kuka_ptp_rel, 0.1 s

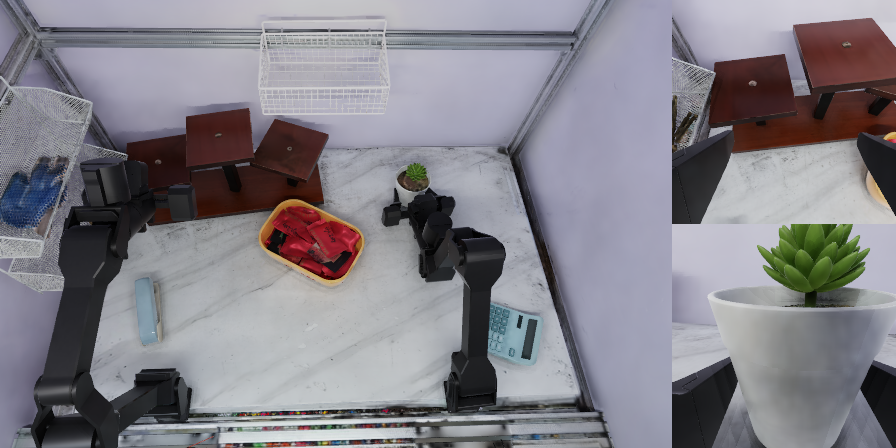R joints 5 134 47 83 -5 0, 512 -247 43, 98 17 -7, 17 -98 -1, 74. L joints 0 69 74 -43 0 1, 352 309 290, 79 2 -62, 1 -100 -2, 86. Camera -101 -14 967, 48 -3 -87, -3 -100 2

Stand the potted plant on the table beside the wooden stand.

R: PTP_REL {A1 -0.17, A2 0.20, A3 -0.05, A4 0.35, A5 -0.17, A6 -0.01}
R: GRIP(66.6)
